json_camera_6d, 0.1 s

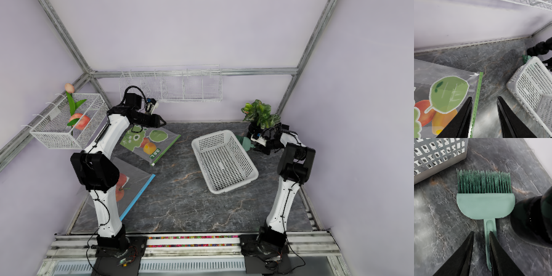R 310 61 943, -57 21 80, 38 -79 48, 28. L -255 -81 822, 47 8 88, 88 5 -48, 38. Camera 791, 0 -64 -77
{"right": {"position": [0.310, 0.061, 0.943], "rotation": [-0.730, -0.578, -0.363, 0.384, -0.788, 0.482], "gripper": 0.028}, "left": {"position": [-0.255, -0.081, 0.822], "rotation": [0.082, -0.995, 0.052, 0.878, 0.047, -0.477], "gripper": 0.038}}

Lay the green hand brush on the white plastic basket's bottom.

{"right": {"position": [0.313, 0.050, 0.946], "rotation": [-0.724, -0.584, -0.368, 0.385, -0.784, 0.486], "gripper": 0.042}, "left": {"position": [-0.255, -0.081, 0.822], "rotation": [0.082, -0.995, 0.052, 0.878, 0.047, -0.477], "gripper": 0.038}}
